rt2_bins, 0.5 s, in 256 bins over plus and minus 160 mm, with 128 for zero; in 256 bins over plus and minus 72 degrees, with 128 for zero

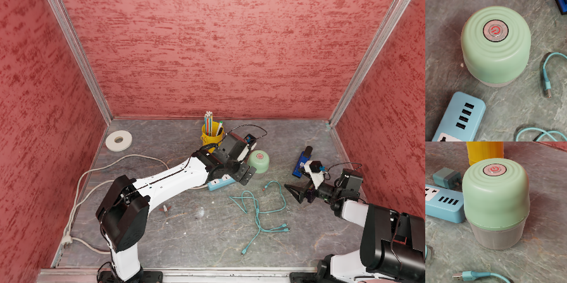R 327 -260 123, 65 69 -32, 73 -69 -2, 95. L 346 -54 183, 50 -48 -72, -70 -71 -1, 94. Camera -127 56 885, 64 -1 -77, 0 -100 1

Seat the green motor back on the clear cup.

0 128 128 128 128 128 128 0 128 128 128 128 128 128 0
